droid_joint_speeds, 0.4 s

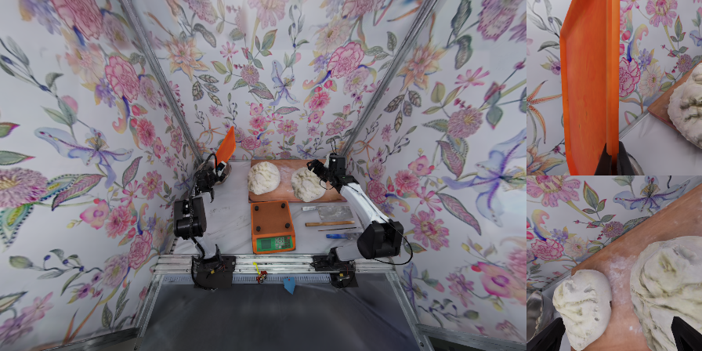R joints 5 85 73 -22 -9 39, 440 -237 257, 80 23 -55, -18 -78 -60, 92. L joints 11 101 52 48 36 31, 492 298 230, 90 -43 -1, -37 -77 -52, 3. Camera -127 59 893, 63 0 -78, 0 -100 0

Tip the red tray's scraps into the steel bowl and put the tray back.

[0.00, 0.00, 0.00, 0.00, 0.00, 0.00, 0.00, 0.05, 0.04, 0.00, 0.13, 0.04, -0.18, 1.00]
